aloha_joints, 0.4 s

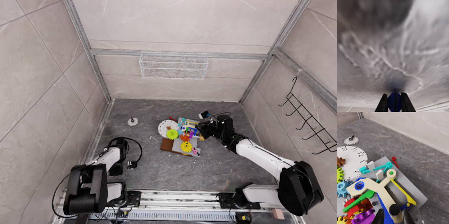R joints 23 76 44 1 -14 -9, 352 -111 186, 67 55 -50, 64 -77 1, 24. L joints 4 72 26 -49 -24 78, 133 380 18, -10 38 -92, -97 -25 0, 17. Camera -119 83 849, 65 -1 -76, 1 -100 3
[0.078, 1.264, 0.451, -0.848, -0.411, 1.364, 0.18, 0.406, 1.328, 0.761, 0.020, -0.251, -0.165, 0.25]

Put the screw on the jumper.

[-0.033, 1.174, 0.639, -1.103, -0.285, 1.211, 0.03, 0.406, 1.328, 0.761, 0.020, -0.251, -0.165, 0.25]
